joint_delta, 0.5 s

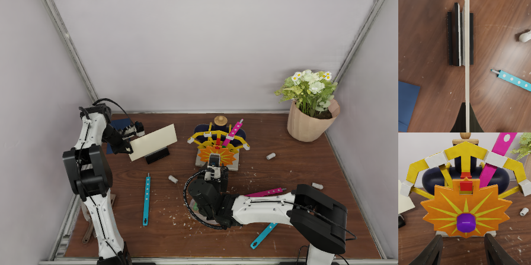R joints 65 105 58 20 71 23, 321 3 164, 96 -14 -23, -14 -99 -1, 53. L joints 13 128 117 -79 21 74, 436 351 100, 6 -35 -93, -87 -48 13, 2. Camera -126 46 885, 65 1 -76, 0 -100 -2

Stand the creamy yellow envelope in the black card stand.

R447535496572452449499 L500491432582504502498
